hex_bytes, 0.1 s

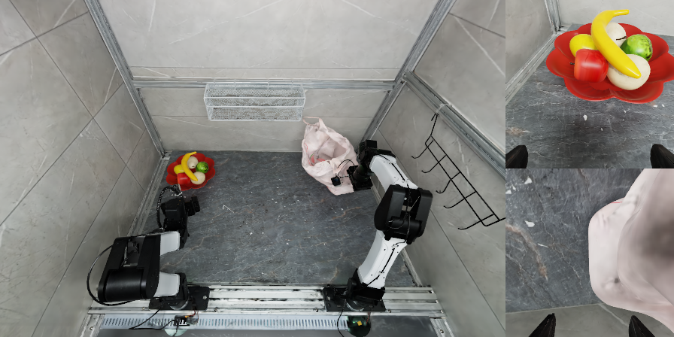R 465 746 542, 14 97 22, -12 -20 97, 57. L -305 770 473, -24 43 87, 96 0 27, 93. Camera 872, 0 76 65, 100 -1 0

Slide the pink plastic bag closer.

7FD8098068057EC7F865F800800800800800800000
